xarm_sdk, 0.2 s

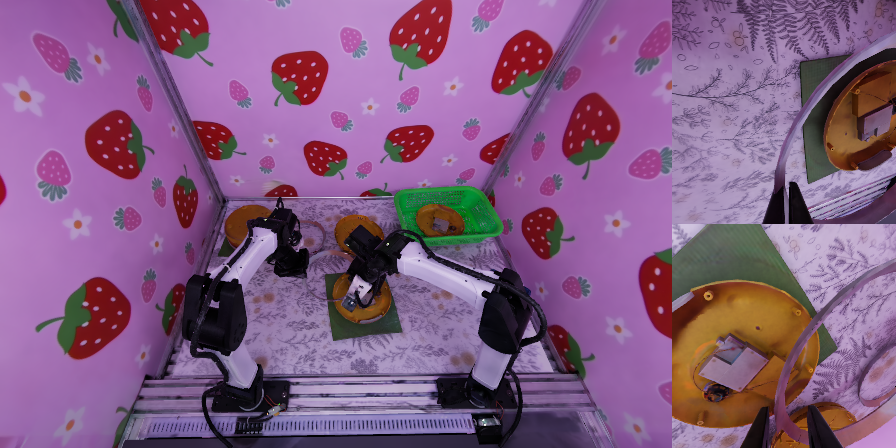R 269 11 131, 14 28 -95, 47 83 31, 25. L 306 175 121, -1 -34 -94, -1 -94 34, 3. Camera -118 77 874, 64 -1 -77, -1 -100 0
right.set_servo_cartesian([268.7, 11.4, 130.6, 161.8, -1.0, 150.9])
right.set_gripper_position(227)
left.set_servo_cartesian([306.3, 175.0, 121.4, 160.1, 0.1, -0.6])
left.set_gripper_position(30)

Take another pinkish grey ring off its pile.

right.set_servo_cartesian([268.9, 13.4, 123.7, 161.5, -1.9, 150.7])
right.set_gripper_position(236)
left.set_gripper_position(7)
